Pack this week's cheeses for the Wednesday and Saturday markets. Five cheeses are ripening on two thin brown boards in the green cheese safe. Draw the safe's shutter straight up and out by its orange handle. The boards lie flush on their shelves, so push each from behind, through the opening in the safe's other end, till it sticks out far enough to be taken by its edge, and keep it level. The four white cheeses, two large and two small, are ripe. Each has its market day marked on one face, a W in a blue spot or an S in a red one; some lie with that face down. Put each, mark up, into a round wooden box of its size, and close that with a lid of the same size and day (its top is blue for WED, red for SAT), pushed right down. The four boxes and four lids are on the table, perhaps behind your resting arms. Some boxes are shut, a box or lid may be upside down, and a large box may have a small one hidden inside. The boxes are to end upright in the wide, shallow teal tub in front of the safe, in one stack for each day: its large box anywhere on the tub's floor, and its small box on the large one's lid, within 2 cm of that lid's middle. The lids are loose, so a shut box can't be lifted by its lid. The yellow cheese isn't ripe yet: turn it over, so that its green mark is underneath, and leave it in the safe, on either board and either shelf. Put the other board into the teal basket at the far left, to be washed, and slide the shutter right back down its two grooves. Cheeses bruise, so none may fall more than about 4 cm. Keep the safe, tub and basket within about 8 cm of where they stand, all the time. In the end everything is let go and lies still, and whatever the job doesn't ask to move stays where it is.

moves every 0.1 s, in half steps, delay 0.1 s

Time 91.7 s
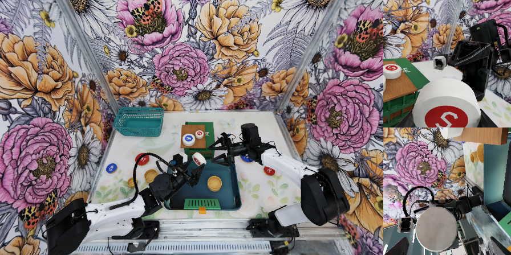C550 R515667344402518488521595478082 L502665336571498571568474431063

R502488490503496503500 L495520498
R501486492503496503500 L495518496
R501488494 L497510497
R502494496
hold
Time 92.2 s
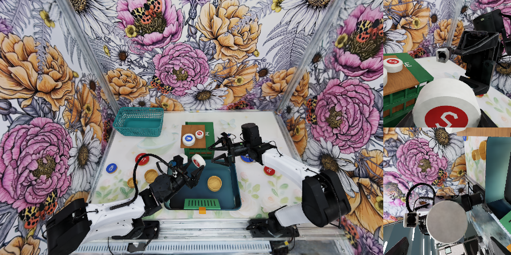C550 R515666343402517487520596480082 L501668336571501571569475432063

hold
hold
hold
hold
hold
R498500510506500492484
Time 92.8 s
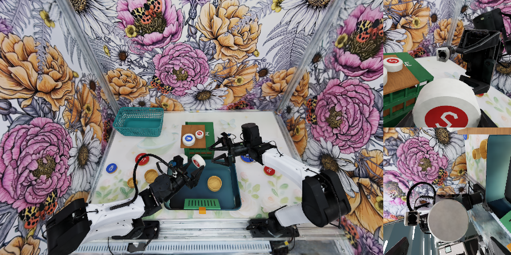C550 R515666343402517486520596480082 L501668336571501571569475432063

R494500517515500482484
R492504527521500472476
R492528532524502461484
R495546531521502453492
R493554525521502448500
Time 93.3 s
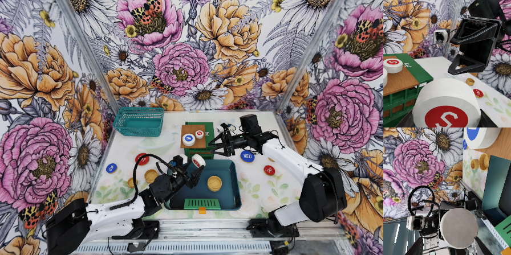C550 R514659349404527490527596495052 L501667336571500571569475432063

R495552526524502447500
R497550527526502448500
R499550530527502446500
R500548533527504446500
R500548535527504446500
